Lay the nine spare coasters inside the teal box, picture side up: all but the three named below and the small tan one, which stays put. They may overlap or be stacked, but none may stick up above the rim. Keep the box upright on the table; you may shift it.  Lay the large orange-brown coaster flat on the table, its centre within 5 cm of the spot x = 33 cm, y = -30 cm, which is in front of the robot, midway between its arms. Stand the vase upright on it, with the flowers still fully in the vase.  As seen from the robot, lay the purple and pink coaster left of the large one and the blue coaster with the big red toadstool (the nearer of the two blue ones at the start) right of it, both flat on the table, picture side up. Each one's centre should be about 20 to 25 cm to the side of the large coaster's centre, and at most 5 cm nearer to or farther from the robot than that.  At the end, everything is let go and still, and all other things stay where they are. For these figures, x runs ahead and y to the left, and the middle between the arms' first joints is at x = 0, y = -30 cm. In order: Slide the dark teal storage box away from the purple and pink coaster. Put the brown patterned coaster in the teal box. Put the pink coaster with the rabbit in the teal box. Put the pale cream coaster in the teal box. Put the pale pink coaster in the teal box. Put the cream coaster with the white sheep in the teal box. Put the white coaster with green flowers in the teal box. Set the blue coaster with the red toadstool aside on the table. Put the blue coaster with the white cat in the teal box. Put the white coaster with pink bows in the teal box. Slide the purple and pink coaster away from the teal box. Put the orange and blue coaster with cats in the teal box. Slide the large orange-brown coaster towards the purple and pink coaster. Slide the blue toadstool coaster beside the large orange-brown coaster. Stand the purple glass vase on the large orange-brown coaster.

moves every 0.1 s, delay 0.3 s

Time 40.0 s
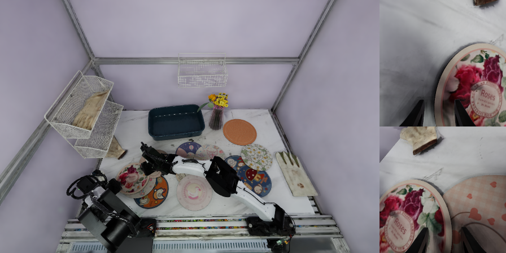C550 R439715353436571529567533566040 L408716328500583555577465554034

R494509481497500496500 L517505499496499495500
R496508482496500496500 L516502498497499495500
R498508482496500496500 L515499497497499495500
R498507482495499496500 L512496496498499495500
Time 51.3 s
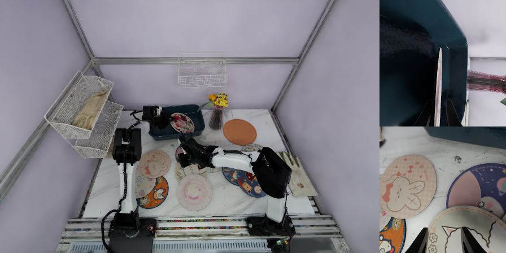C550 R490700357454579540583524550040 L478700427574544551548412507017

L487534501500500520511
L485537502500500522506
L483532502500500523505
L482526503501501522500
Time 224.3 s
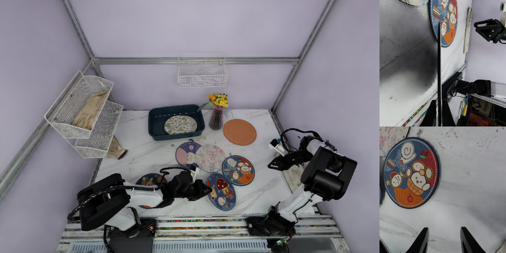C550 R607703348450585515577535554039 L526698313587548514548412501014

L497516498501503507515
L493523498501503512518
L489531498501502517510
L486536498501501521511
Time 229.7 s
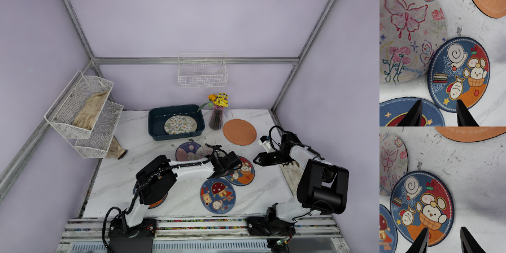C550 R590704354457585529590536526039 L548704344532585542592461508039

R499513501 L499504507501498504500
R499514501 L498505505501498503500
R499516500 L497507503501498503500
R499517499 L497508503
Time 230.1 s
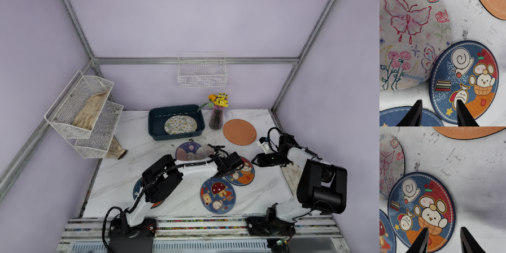C550 R590706355458585531590536524039 L549707346528586543593465510039

R499515499 L497507503
R499512498 L497506502
R499510498 L497505502
R499510497 L497505502
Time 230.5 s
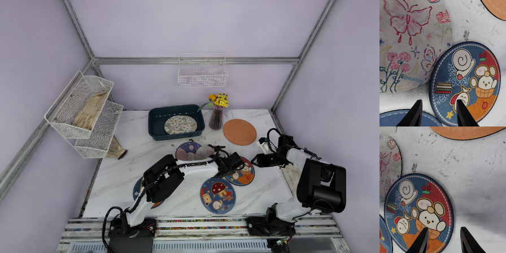C550 R590708355458585532590536524039 L549708346527586543593465510039

R498510497 L496505501
R498510497 L496505501
R499508497 L497504501
R500505499 L497502501
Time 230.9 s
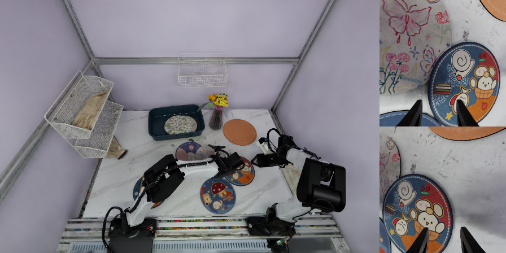C550 R590708356458585532591535524039 L549708346527586544593465511039

R501502500 L498501500
hold
hold
L501498500
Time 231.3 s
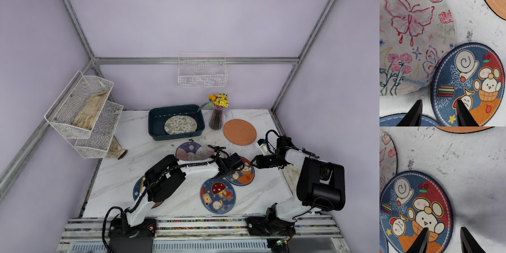C550 R590711355459586531591535524039 L548709347525586544594467511039

L501498501
L502498501
L502498501
L502498501
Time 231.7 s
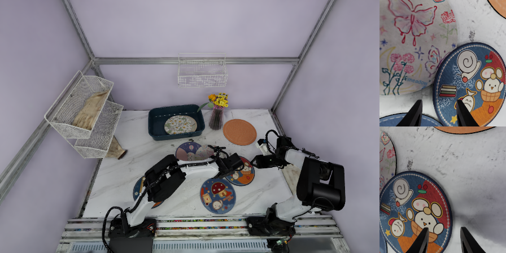C550 R590711355459586531591534524039 L548710346524586544594468511039

hold
hold
hold
hold
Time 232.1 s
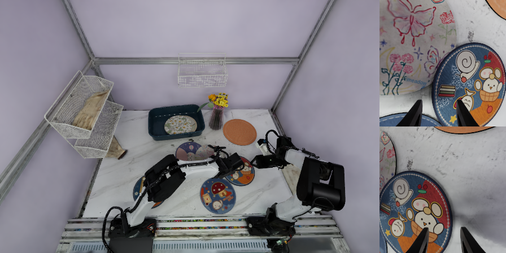C550 R590711355459586531591534524039 L548709347525586544594467511039

hold
R500504498 L501505499
R501509497 L502509497
R501513496 L504514496
R502515498 L505517495
R502512501 L503517497
R503509505503500499500 L501516498
R503506506504500499500 L499515499
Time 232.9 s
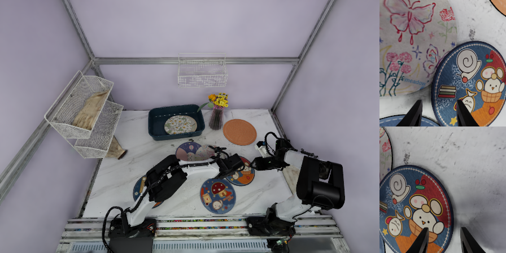C550 R589715352459586529591536523039 L549712346525586544594467511039

R502509504 L497515499
R502510502 L497515499
R502511500 L497513498
R500511497 L499510499
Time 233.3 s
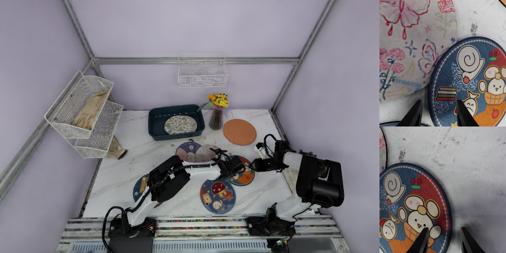C550 R589716353459585531591535524039 L550715346526586544594466511039

R497510495 L501508499
R493510492496501499500 L505507500
R490509490496501499500 L508506500
R488509488495501499500 L509505500
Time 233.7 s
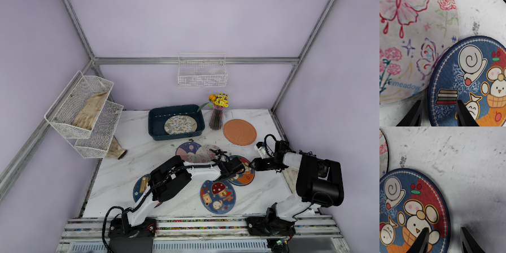C550 R589716355458584534590535525038 L551716346526586545593466511039

R487508487495501499500 L507504498
R487506487494500500500 L508504498
R485506486494500502500 L510503498
R484505485494499503500 L511502499
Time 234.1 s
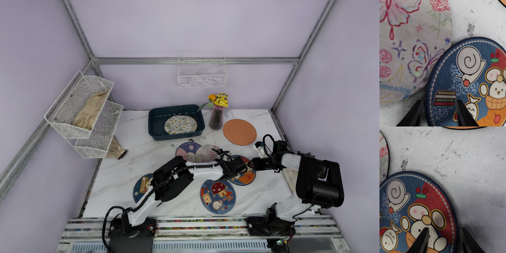C550 R588717356461585537592531525038 L553716347524586545594467511038

R484505485494499504500 L512502499499501497500
R484505485494498505500 L512499499499501496500
R484505485494498506500 L511497499499501495500
R484505485494497506500 L511494498500501495500
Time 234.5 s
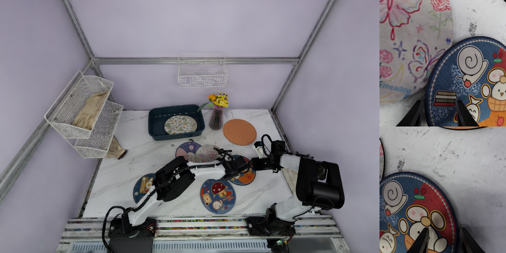C550 R588717356465586537593528523038 L553716347521587545595471512038

R484505485494497506500 L511491498500501495500
R484504485494497507500 L511488498500502490500
R484504485494497508500 L510484498500502485500
R484503484493497510506 L510482498500502477500
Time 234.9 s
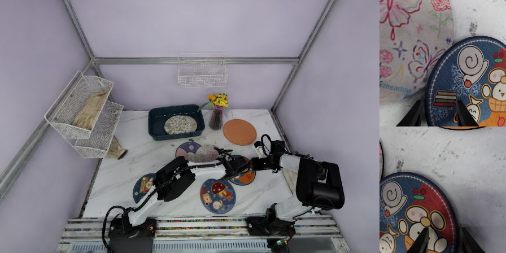C550 R587717356465586537593528523038 L553716347521587545595471512038

R484502484493497511506 L510479499500503471500
R487502485493498511508 L513477498499504467495
R490502486492498510505 L516476501499504465495
R491503487492499509500 L520475502500505466494
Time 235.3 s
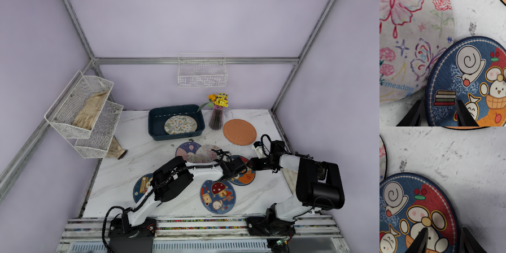C550 R586716356462585537592531524044 L552716346529584546592462511038

R492503487492499508500 L523474502501505466500
R492503487493498507500 L528475503501505466494
R492504487493498507500 L532475503502506466495
R492503487493498506500 L535472502502507467491
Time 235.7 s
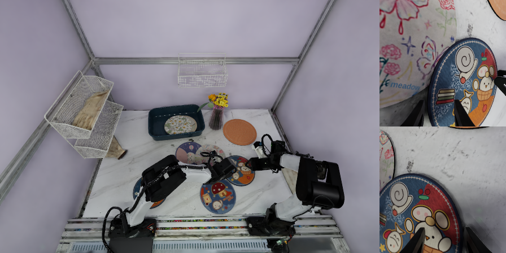C550 R585716356458584536591535523049 L550716346546577544582444512031

R491503487493498506500 L536469501503508467493
R499499489494498505500 L531462500503507471486
R508495491494498504500 L528455499504506473488
R513482493495498504500 L527450498504506475486
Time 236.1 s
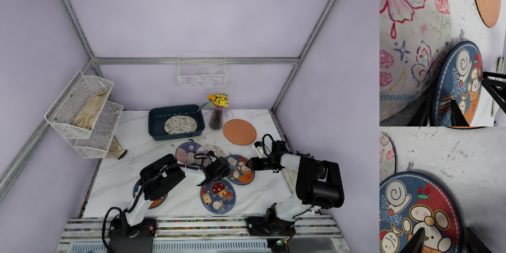C550 R585716355456583535590537523049 L553715348560567544570429512022

R513469494496497503500 L520454495503506480490
R507469496498497503500 L512465494502505486495
R513465506503498496490 L503478492500504494494
R521462514508499489490 L500480492499504497500
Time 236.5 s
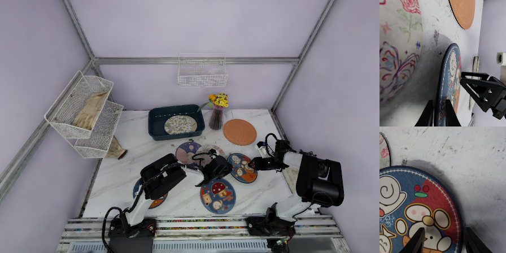C550 R588714353454584529589542520049 L560704350574549546552415508006

R523466519510500488494 L493477497499504499500
R523473518511500488500 L488474502499503500500
R521484515509501489500 L481471511500503499500
R520488514508501490500 L477469518501502498499
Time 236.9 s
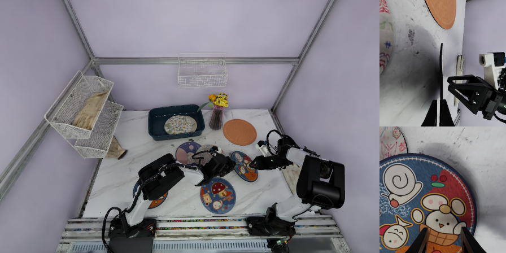C550 R587707352451584525587545521040 L561700350577546545548413507002

R520487516509501490500 L476469521502502497499
R520487517509501490500 L480470516503503497499
R520487517510501490500 L487472508503504496499
R518487516509501491500 L490474504503505496499
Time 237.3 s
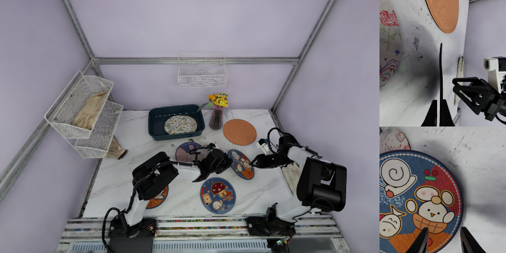C550 R587706351451584524587544521039 L555697355575549545550414511002

R513491512507501494500 L491474503503504496499
R507495508504501496500 L491474503504504496499
R503499504 L492473504504503495499
R501500502 L493473503504504495499
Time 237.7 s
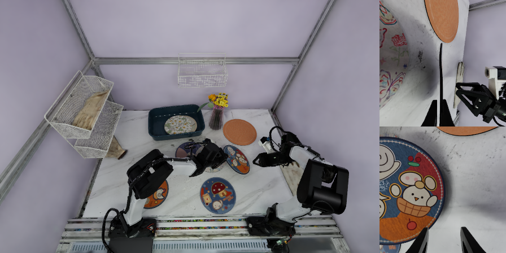C550 R592703354458586529590537523039 L551695359574550544551415511002

L493474503504503495499
L492474503504503495499
L494474502504503495499
L496475500504503495499
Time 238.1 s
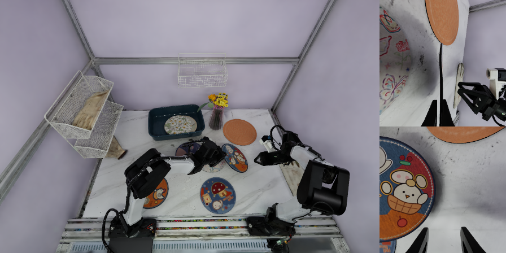C550 R593703355460586531591534523039 L549694360574551544551415512002

L498476499504503495499
L499476498505504495499
L499476498505503495499
L499476498505503495499
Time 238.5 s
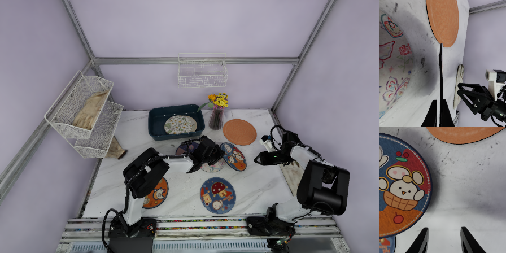C550 R593703355460586531591534524039 L548694362574551544551415512002

L499478499504502495499
L500485500503502496499
L501494501502501498499
hold
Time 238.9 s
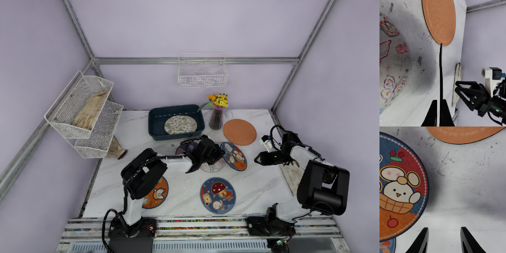C550 R593703355460586531591534523039 L547690361576549543550414510002

L500503500
L500503500
L500502500
hold
